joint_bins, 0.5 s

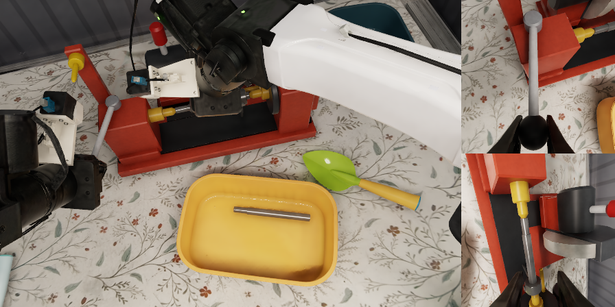R joints 36 117 107 -47 9 -52, 434 -18 169, 51 20 -84, 86 -14 49, 39. L joints -20 80 55 -26 0 -1, 353 178 144, 59 -21 -78, -32 -95 1, 28. Camera 61 -12 625, 48 -4 -88, -22 -97 -8

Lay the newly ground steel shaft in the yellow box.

125 137 123 140 127 121 87 128 128 128 128 128 128 59
